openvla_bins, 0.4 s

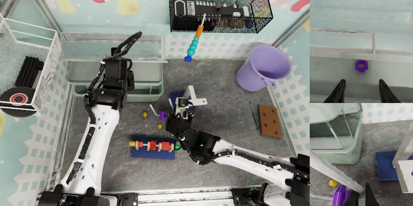R 77 35 680, -23 -58 78, 97 -5 25, 9. L -134 -110 616, -10 -43 90, 99 -6 9, 49. Camera 750, 7 -40 -91

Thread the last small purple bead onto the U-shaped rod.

128 128 128 128 128 128 0 128 128 129 127 128 129 130
